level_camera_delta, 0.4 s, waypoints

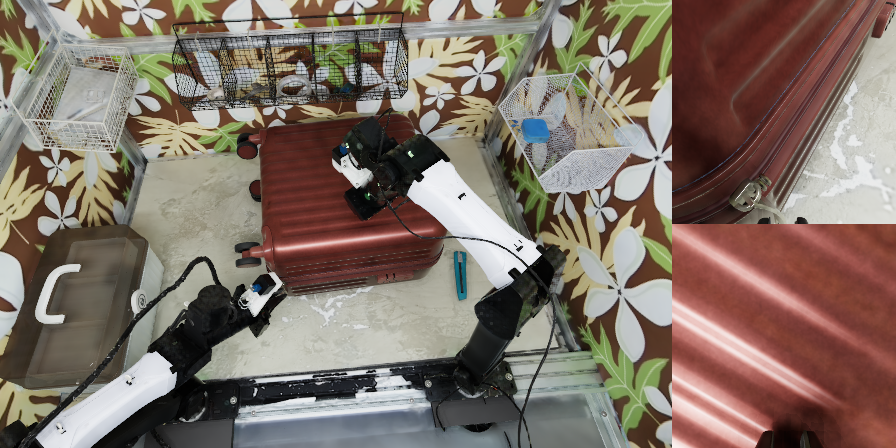R 44 629 441, -22 92 32, 78 -3 62, 11. L -139 772 298, 66 45 60, 62 12 -78, 9. Camera 888, -1 85 53, 100 2 0

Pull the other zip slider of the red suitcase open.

R508525487488500494499 L480478496519533487494
